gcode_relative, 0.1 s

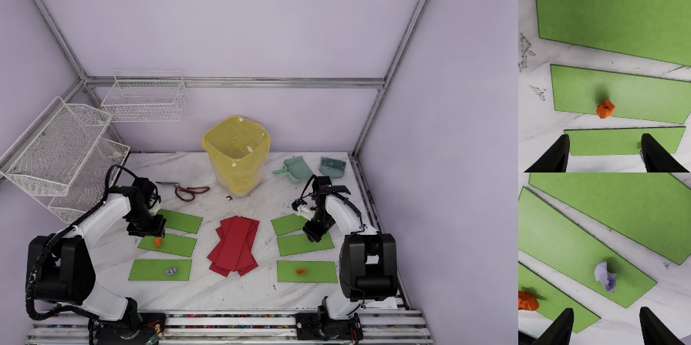R 279 -296 80, 0 0 -100, 72 -69 0, 61. L 271 288 80, -1 0 -100, -6 -100 0, 62. Camera -109 -81 905, 63 -1 -78, 0 -100 1

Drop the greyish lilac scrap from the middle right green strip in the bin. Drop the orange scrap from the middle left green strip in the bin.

T1 G91 G1 X0.0 Y0.0 Z0.0 A0.0 B0.0 C0.0 S61.8
T2 G91 G1 X0.4 Y-0.2 Z0.2 A0.0 B0.0 C0.0 S62.3
